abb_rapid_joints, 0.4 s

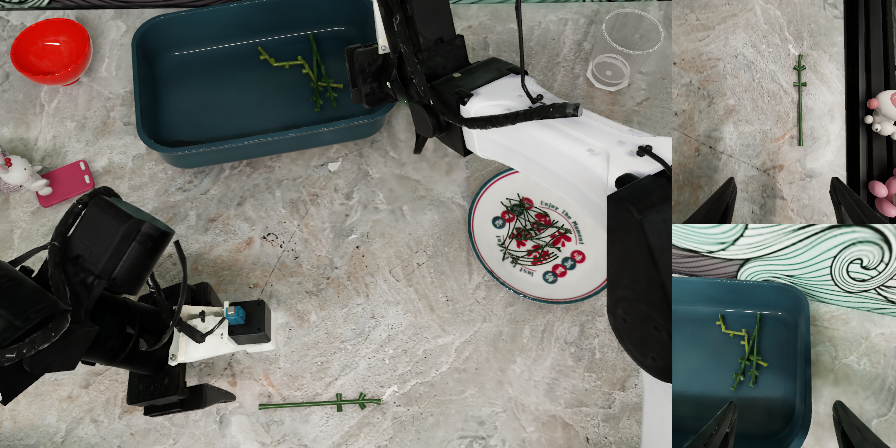R joints 27 122 91 -6 9 6, 531 -51 139, 77 22 -59, 28 -96 1, 69. L joints -32 64 41 -46 25 49, 156 116 114, 3 -53 -85, -100 -6 0, 69. Camera 6 -7 716, 45 2 -89, 1 -100 -1
T_ROB_R: MoveAbsJ [27.3,121.7,90.8,-6.4,9.0,6.4], vmax, fine, tool0;
T_ROB_R: g_MoveTo 69.1;
T_ROB_L: MoveAbsJ [-32.1,64.5,41.0,-46.2,24.9,48.9], vmax, fine, tool0;
T_ROB_L: g_MoveTo 69.0;

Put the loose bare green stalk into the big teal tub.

T_ROB_R: MoveAbsJ [27.3,121.7,90.8,-6.4,9.1,6.4], vmax, fine, tool0;
T_ROB_R: g_MoveTo 69.4;
T_ROB_L: MoveAbsJ [-29.0,64.0,44.4,-51.4,27.9,52.9], vmax, fine, tool0;
T_ROB_L: g_MoveTo 69.9;
